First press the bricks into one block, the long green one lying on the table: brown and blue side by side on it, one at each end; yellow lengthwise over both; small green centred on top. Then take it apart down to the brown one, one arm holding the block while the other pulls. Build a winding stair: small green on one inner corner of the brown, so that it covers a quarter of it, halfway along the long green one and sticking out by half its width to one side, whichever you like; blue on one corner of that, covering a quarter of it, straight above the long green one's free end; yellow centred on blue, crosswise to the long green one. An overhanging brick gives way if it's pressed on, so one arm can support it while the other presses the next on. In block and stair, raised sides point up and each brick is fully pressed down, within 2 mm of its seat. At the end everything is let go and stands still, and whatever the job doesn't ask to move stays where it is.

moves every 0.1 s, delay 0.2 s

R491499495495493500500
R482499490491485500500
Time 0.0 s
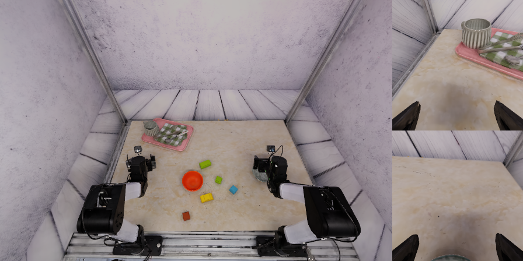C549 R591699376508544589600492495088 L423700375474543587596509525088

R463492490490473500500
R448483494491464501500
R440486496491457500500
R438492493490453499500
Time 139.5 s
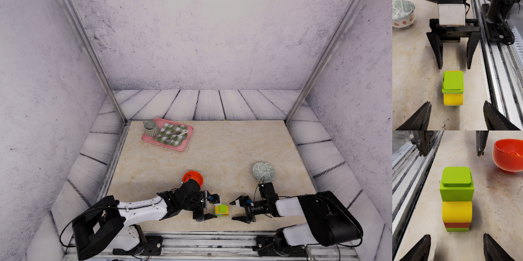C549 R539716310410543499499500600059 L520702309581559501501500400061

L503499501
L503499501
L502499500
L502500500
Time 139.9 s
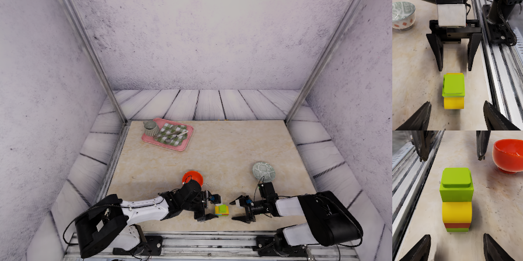C549 R539716310410543499499501600059 L521702309581558501501501400061

hold
hold
hold
hold
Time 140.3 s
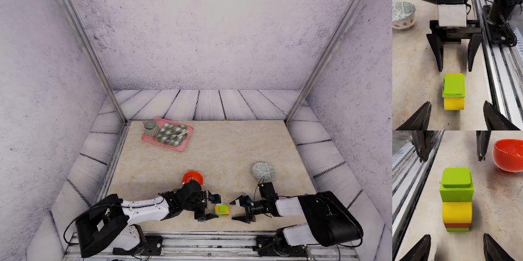C549 R539716310410543499499501600059 L521702309581558501501500400061

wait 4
R495499506503501504500 L506499504501500499500
R491498512506502508500 L510499506502499498500
R491499510505501508500 L509499506502499498500
R490500502502501507500 L509501505502499498500
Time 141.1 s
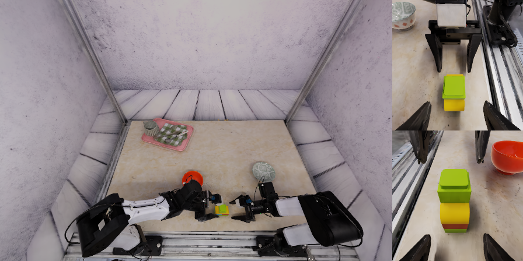C549 R539716312409541501500498600059 L522702310582558501501501400061

R489499499501500505500 L509502505502499498500
R491500496499500504500 L508502504
R495501495498500502500 L507502502
R497502494498500501500 L507501502
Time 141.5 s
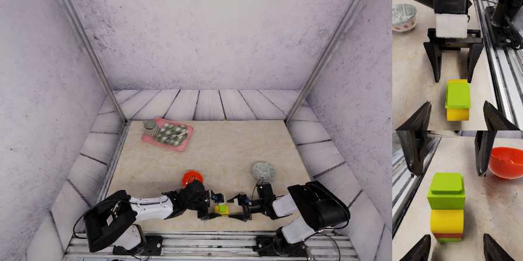C549 R536717312407537501500497600059 L525704311582557502502502400061

R498504490496500500500 L508502501
R499505490496500499500 L505502502
R500505492496500499500 L504503501500500500500
R500504495 L504504500
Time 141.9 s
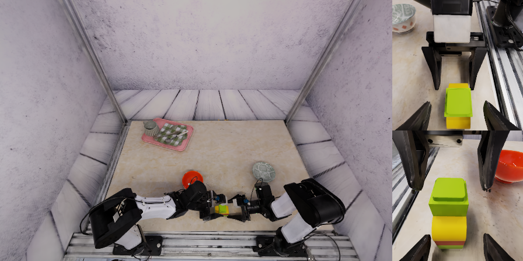C549 R534717311407536500499498600059 L527705311582557503502502400061

R501504496 L504503500
R501504496 L502502500
R501504497
R501504497
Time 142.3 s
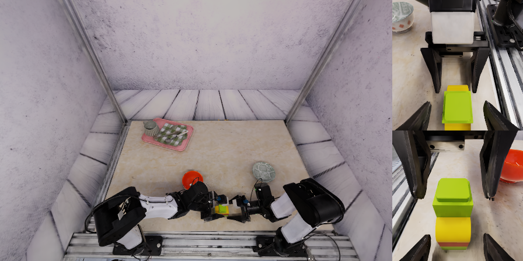C549 R534717311407536499499499600059 L528706311582557502501502400061

R501503497
R501502498
R500501500500501499460 L500500501500500500460
R500501501501501499460 L500500500499500500460
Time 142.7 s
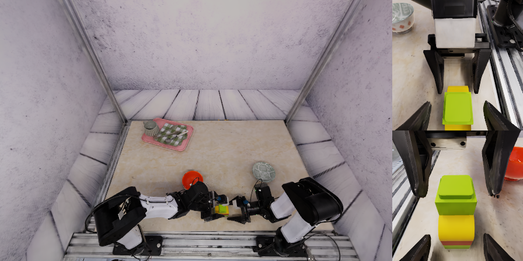C549 R534717310407536499499501600059 L528706311582557503502502400061

R500500501501500500460 L500500500499500500460
R500500501501500500470 L499501500499500500470
R500500501500500500470 L500501500499500500470
R500500501500500500470 L500500499499500500470
